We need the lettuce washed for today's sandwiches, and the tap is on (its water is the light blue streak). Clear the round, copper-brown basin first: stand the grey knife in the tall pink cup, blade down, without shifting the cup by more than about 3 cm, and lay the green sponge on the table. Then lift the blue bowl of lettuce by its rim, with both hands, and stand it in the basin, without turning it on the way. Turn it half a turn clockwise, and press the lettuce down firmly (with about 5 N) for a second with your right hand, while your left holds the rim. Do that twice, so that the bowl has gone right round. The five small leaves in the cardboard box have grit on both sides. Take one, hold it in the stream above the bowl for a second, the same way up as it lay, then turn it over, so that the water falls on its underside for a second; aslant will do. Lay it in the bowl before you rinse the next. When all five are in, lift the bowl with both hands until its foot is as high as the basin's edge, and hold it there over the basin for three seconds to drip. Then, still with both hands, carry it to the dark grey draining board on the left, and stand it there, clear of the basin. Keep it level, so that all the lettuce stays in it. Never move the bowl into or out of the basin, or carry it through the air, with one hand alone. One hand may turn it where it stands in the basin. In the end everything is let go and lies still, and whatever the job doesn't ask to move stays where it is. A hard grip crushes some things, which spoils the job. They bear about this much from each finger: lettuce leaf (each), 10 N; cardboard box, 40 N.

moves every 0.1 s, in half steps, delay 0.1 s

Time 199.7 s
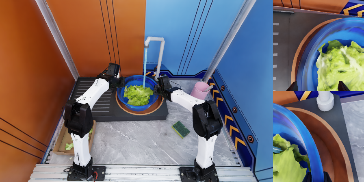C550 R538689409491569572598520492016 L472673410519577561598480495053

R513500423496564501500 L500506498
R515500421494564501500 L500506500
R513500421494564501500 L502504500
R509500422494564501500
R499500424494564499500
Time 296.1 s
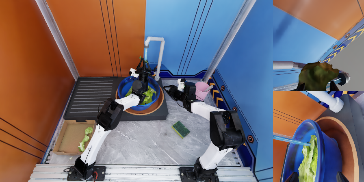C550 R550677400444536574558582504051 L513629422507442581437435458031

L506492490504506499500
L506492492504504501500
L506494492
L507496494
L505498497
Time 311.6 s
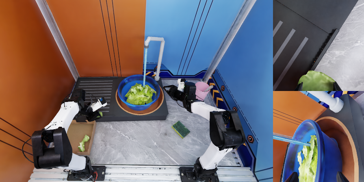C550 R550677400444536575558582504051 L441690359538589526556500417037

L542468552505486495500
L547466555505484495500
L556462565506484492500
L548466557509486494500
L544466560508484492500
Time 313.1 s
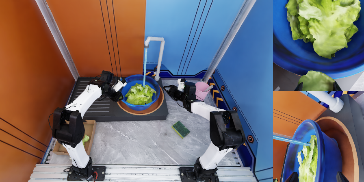C550 R550677400444536575558582504051 L474678386542584535570494429037

L551468564509482486500
L553468562509482486500
L554470566509480484500
L564464576508478482500
L553470564509482484500
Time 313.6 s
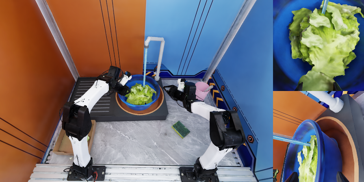C550 R550677400444536575558582504051 L485675396545580539576489436037

L555470561508482482500
L555470563506480480500
L566466575507478478500
L555472561508482480500
L552476556506482480500
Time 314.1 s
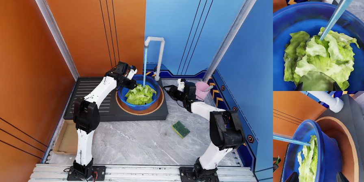C550 R550677400444536575558582504051 L497673407548576544581482444037

L547476555505482478500
L549470561505482478500
L544476552506484480500
L538478543505486485500
L523482530504490489500
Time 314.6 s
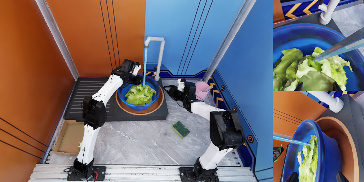C550 R550677400444536575558582504051 L507671415552571548583473451037

L518482527504490491500
L514486524504492491500
L514486526504492491500
L516488525504494491500
L518488525504494491500
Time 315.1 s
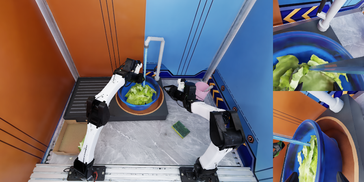C550 R550677400444536575558582504051 L510670419553568550583469454037

L517488521505494493500
L517488519505494493500
L512488516505496495500
L505490513505496495500
L501490512505496497500
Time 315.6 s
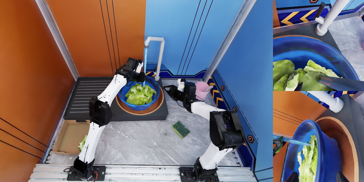C550 R550677400444536575558582504051 L513670420554567551583466456037

L501490512505498497500
L501490512506498499500
L501490512506498499500
L501490512506498499500
L500492510
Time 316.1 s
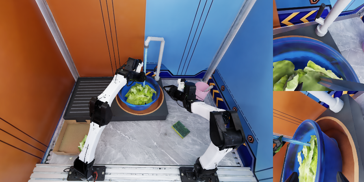C550 R550677400444536575558582504051 L513670421554566552583466457037

L500494508
L501494506
L501496504
L501496504
L500498502
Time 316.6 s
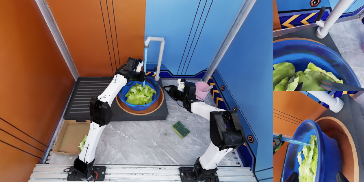C550 R550677400444536575558582504051 L513669422554565553584467456037

hold
hold
hold
hold
hold
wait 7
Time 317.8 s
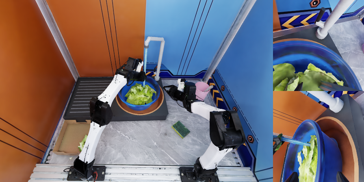C550 R550677400444536575558582504051 L514669422554565553584467456037

L500490500503494493500
L502482500506488488500
L500462498513478477500
L503412503525472466500
L508372508537468455500
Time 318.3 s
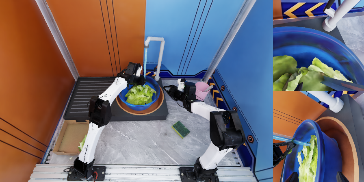C550 R550677400444536575558582504051 L512680420551568552586463464037

L515348519543466447500
L510360518541466446500
L506376519537466445500
L502388516532468444500
L501388514532470442500
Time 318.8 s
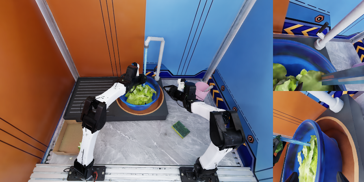C550 R550677400444536575558582504051 L514669421553546571581447474037

L500382510532472440500
L499376506532474440500
L498374502531476438500
L496374501531478436500
L494378499531480436500
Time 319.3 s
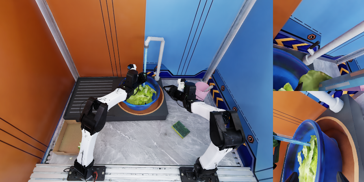C550 R550677400444536575558582504051 L515663423550523583566427480037

L491382498529482436500
L491388496528486434500
L490398494526488435500
L490410494524490435500
L493426495521492438500
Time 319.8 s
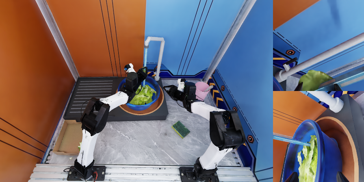C550 R550677400444536575558582504051 L515649423545494589539411475037

L493444497517496439500
L496458501515498441500
L496460501515500441500
L496452499517500439500
L495438497519502438500
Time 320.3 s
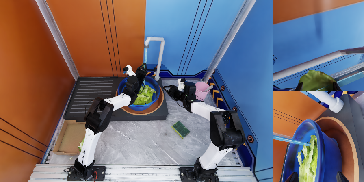C550 R550677400444536575558582504051 L514642423536473589508406468037

L494432493521504438500
L492434494521506438500
L492442494519508438500
L495450495517510441500
L495454495518510443500
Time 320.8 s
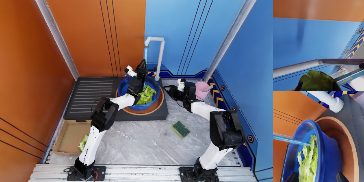C550 R550677400444536575558582504051 L514634423524453585474413458037

L495456495518512443500
L495460495516512445500
L495468495514512454500
L497474495512510462500
L497484497507508478500
